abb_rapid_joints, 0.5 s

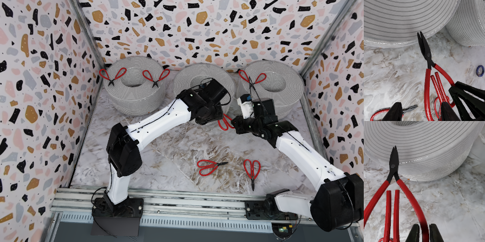R joints 17 73 51 -26 -12 9, 322 -167 171, 56 39 -73, 32 -92 -24, 10. L joints -51 112 108 -53 -4 -58, 325 -73 213, 39 -38 -84, 5 -90 43, 41. Camera -147 48 931, 52 1 -85, 2 -100 0
T_ROB_R: MoveAbsJ [17.2,72.8,50.6,-26.2,-12.0,8.8], vmax, fine, tool0;
T_ROB_R: g_MoveTo 9.7;
T_ROB_L: MoveAbsJ [-51.0,112.1,108.2,-53.0,-3.8,-57.7], vmax, fine, tool0;
T_ROB_L: g_MoveTo 41.5;

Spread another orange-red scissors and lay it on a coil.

T_ROB_R: MoveAbsJ [17.0,71.9,51.9,-26.2,-12.4,9.2], vmax, fine, tool0;
T_ROB_R: g_MoveTo 0.0;
T_ROB_L: MoveAbsJ [-51.3,111.0,108.3,-52.1,-4.0,-58.1], vmax, fine, tool0;
T_ROB_L: g_MoveTo 41.6;
